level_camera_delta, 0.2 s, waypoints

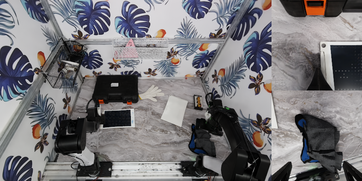R 420 776 310, 8 100 4, 94 -6 -33, 92. L -274 883 465, -3 74 67, 100 1 3, 0. Camera 897, -1 77 63, 100 1 0

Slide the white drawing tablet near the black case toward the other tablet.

R493501489494501509501 L528507487496498498500
